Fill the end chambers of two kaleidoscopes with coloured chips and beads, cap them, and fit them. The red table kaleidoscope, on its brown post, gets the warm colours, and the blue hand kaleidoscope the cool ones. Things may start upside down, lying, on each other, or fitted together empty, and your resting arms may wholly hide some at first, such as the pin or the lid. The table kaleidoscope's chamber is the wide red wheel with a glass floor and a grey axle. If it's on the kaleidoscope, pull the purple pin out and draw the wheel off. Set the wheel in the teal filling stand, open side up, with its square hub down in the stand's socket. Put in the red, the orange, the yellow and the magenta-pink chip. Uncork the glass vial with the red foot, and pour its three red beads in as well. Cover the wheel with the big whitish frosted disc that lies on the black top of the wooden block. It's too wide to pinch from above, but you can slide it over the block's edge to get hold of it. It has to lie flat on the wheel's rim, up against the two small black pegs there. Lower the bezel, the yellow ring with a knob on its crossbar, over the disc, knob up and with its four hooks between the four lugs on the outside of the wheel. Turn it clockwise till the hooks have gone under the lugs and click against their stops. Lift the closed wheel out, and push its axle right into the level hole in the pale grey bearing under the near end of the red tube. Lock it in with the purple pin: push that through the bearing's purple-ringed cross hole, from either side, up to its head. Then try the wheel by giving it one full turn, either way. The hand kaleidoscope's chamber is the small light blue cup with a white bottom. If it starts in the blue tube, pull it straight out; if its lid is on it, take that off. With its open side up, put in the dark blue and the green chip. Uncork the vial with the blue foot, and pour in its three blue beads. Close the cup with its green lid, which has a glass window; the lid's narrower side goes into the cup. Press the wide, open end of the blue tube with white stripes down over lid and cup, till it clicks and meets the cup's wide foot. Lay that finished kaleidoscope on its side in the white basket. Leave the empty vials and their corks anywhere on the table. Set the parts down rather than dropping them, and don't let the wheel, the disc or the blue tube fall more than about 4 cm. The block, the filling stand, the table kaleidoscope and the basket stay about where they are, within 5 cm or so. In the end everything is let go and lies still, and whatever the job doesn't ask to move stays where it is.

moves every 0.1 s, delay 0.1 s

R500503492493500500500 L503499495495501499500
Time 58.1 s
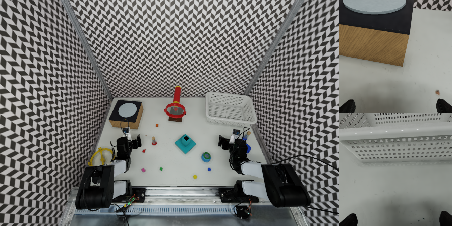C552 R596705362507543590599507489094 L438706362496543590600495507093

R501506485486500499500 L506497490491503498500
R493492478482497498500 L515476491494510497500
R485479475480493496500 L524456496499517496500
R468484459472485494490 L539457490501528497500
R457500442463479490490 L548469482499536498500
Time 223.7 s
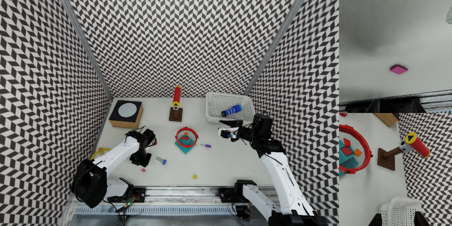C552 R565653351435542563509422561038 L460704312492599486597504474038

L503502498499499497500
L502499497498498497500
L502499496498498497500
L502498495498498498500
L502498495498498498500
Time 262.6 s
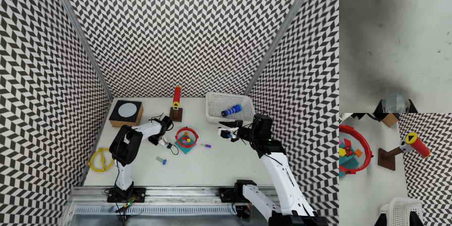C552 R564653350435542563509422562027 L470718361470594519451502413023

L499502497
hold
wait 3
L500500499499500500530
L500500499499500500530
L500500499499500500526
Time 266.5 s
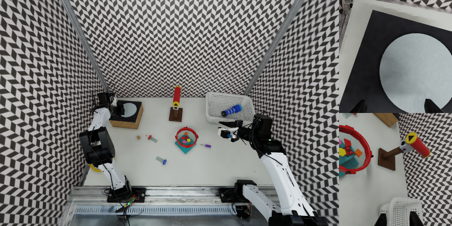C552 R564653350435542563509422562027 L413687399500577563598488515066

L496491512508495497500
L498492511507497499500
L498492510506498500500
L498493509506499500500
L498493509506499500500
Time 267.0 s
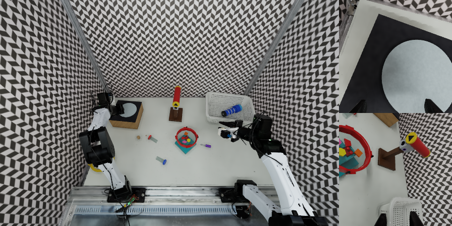C552 R564653350435542563509422562027 L412686400500576565597485518066

L499494508505499501500
L499495506504499501500
L499496504
L500497502
hold
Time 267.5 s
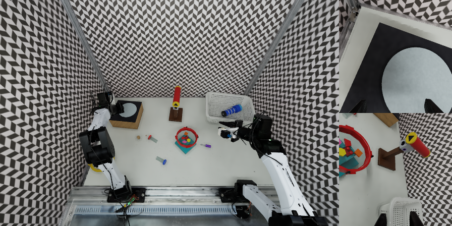C552 R564653350435542563509422562027 L412685402499573569597484518066

hold
hold
L501506505500496501500
L503512511501492501500
L503517513500491500500
L504521513500492499500
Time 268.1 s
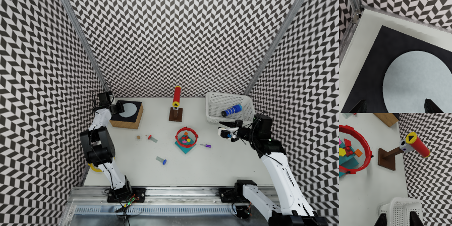C552 R564653350435542563509422562027 L412686404496572569596485522066

L500517510500494499500
L497512508500495500500
L496509507500497501500
L497509507
L501507507
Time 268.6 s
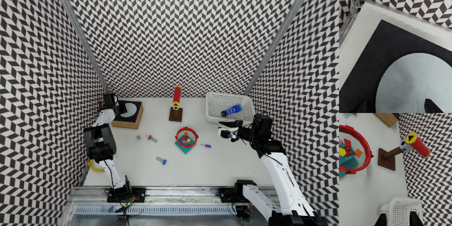C552 R564653350435542563509422562027 L413693407493573568595484528066

L505505507
L510502507
L513500508
L519500509
L523501509
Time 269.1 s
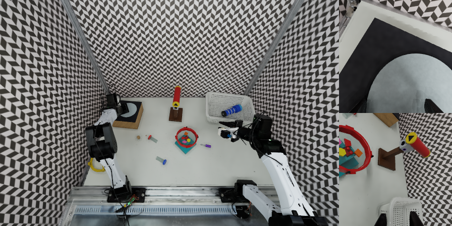C552 R564653350435542563509422562027 L416694409492573568595485528067

L528501511
L530500512
L527499511
L524499510
L517499508
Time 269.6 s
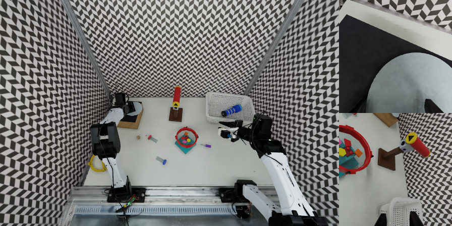C552 R564653350435542563509422562027 L427695412491573568595486527067

L512499507
L507499505
L504499504
L503499503
L503499503
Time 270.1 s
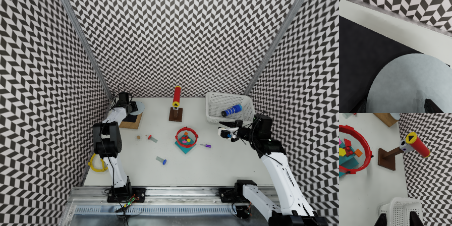C552 R564653350435542563509422562027 L429695413491572568595485528067

L503499503
L504499503
L503499502
L502499501
hold
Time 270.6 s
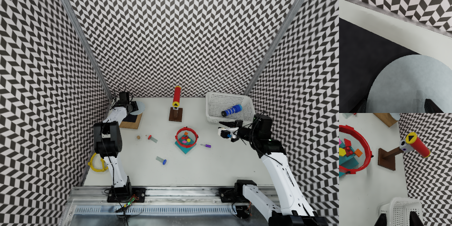C552 R564653350435542563509422562027 L430695414491573568595485528067

hold
hold
hold
L494488498
L488477496500499499500
L490461485504498499500
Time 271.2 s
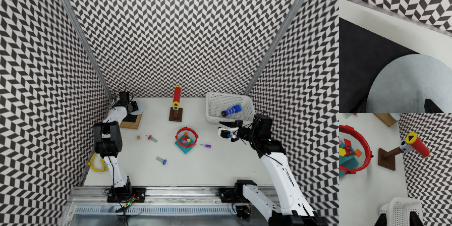C552 R564653350435542563509422562027 L430694414491573567595485528067

L495448472509496499500
L500445460517491496500
L504444455524486493500
L507458466530478488494
L510471479534473483494
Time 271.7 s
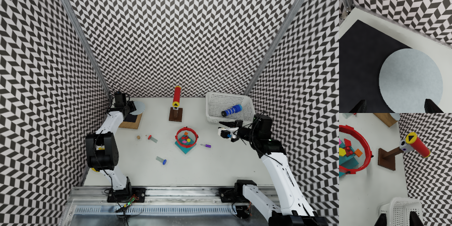C552 R564653350435542563509422562027 L431680401489565575591477533066

L510479488537469479491
L507480490540465477494
L504473489543463475492
L503467487545462474494
L501466484546462474492
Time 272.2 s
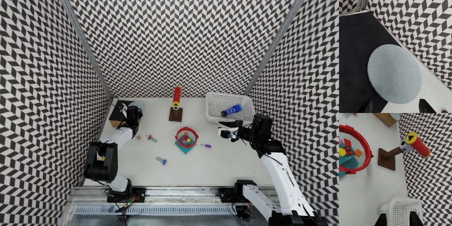C552 R564653350435542563509422562027 L441683395474542587569445547053

L499470482545461473495
L500482480543462473494
L501491478540462473500
L502496479538465473500
L504496481538467473500
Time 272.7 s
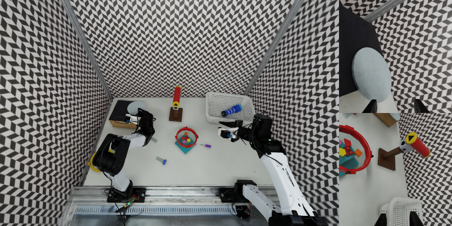C552 R564653350435542563509422562027 L450678393448513585532411533043

L504503493534471477500
L505512504529475480500
L500525513521481485500
L496533518515485490500
L495531517510490493500
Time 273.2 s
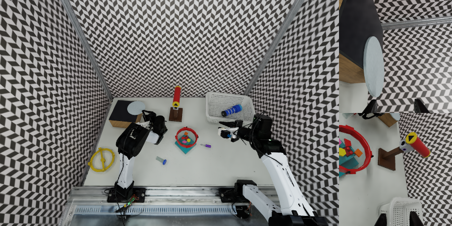C552 R564653350435542563509422562027 L456687398427501568504400505043

L496528516507493496500
L493517510504494497500
L492511508503495498500
L492505502501497499500
L492504500
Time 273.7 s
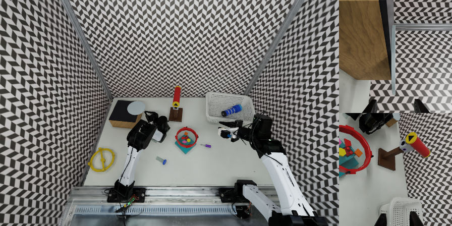C552 R564653350435542563509422562027 L458695404424500565499400499043

L492504498
L492504498
L492504497
L492504497
L493504497
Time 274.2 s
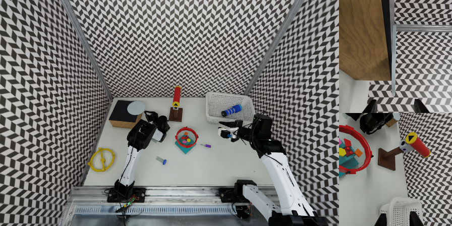C552 R564653350435542563509422562027 L457695404423500564499400498043

L496504497
L498503497
L499502498
hold
hold
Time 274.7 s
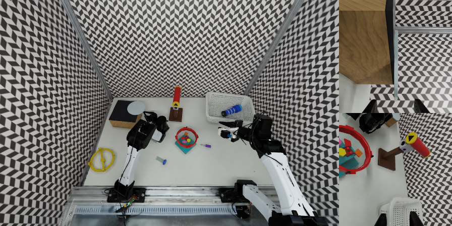C552 R564653350435542563509422562027 L455696403423500563499400499043

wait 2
L497499505
L494499510500501501500
L491498513
L491498515
L494497516
L495497516
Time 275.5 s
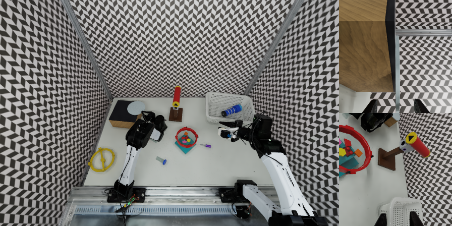C552 R564653350435542563509422562027 L451696405421500562500400499043

L495498515
L493498514
L496499512
L500498510
L504498508
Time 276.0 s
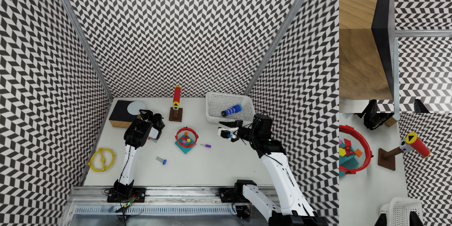C552 R564653350435542563509422562027 L447696408422500562500400500043

L505498507
L505498507
L505498506
L504498505
L503499503
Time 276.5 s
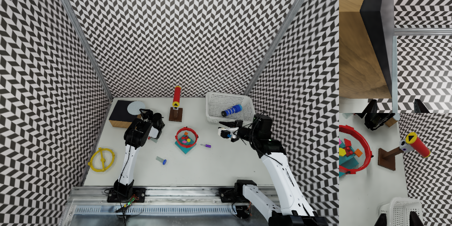C552 R564653350435542563509422562027 L448695409423500563500400500043

L502500502500500499460
L501500501500499500460
L500500500500499500477
hold
hold
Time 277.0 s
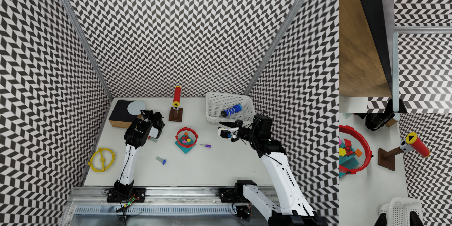C552 R564653350435542563509422562027 L448695410423500564500400500005

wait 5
L500495500499500500496
L500490500498500501496
L504476499499502500496
L509462498500505500496
L525454481500513500496
L541450463501521499496
L555456449500528498496
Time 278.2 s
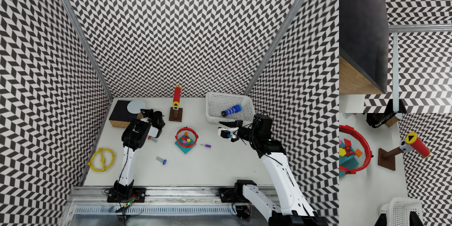C552 R564653350435542563509422562027 L451689406426501567501400503005

L560462447501531498496
L558471446501532497496
L557480445500532497496
L557486444500532497496
L559489443500532497496
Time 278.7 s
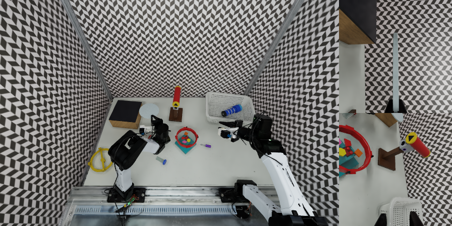C552 R564653350435542563509422562027 L475678383458503591502400504005

L559493443500532496496
L558496442500532496496
L556499442499531496496
L555502441499531496496
L550504446499528496496
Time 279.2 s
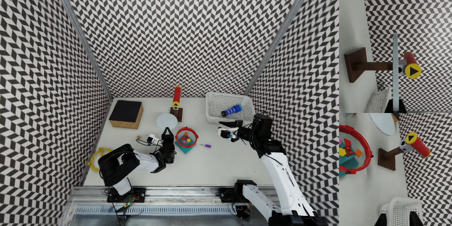C552 R564653350435542563509422562027 L500678359499505600503400505005

L545506451499526496496
L534504461499520495496
L527502468499516495496
L517501479499511495496
L511502485499508496496
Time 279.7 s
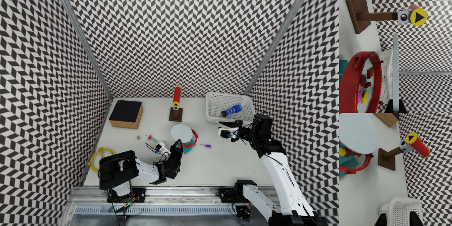C552 R564653350435542563509422562027 L516681341529507596505400506005

L505502492499505497496
L502500494500504497496
L500499496500503497496
L500499496500502497496
L500498497500502497496
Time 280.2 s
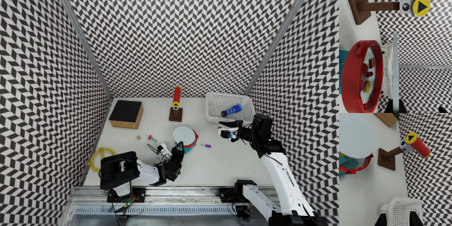C552 R564653350435542563509422562027 L518682339533508594504400507005

L500498497500502497496
L499498498
L500498498
L500497499
L500497499
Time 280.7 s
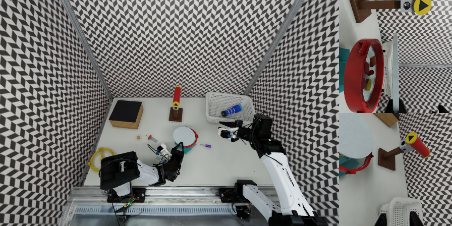C552 R564653350435542563509422562027 L518682338534507594503400507005

L499497500
L499498500
L499498500
L499498500
L500498500
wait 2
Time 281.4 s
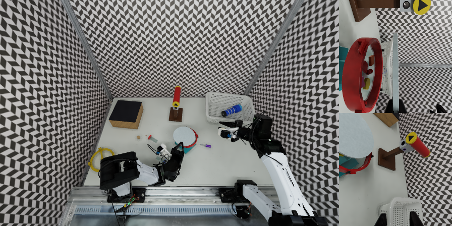C552 R564653350435542563509422562027 L518682338535507593502400507005

hold
L501501500500499498496
L502503501501499496496
L503514501501500497496
L503527501500500501496
L502531500499500503496
L500525501499499503496
L499513501
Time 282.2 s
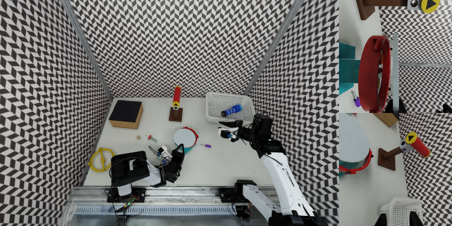C552 R564653350435542563509422562027 L519688338535507593502400507005

L499508501
L499506500
L499508500
L499509500
L499509500
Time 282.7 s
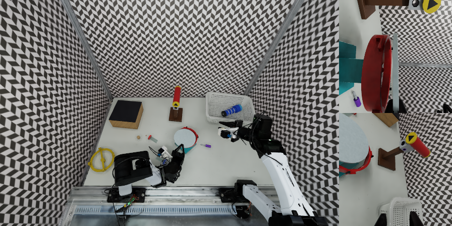C552 R564653350435542563509422562027 L520688338535506593500400506005

L499508500
L499505500
L499503500
hold
hold
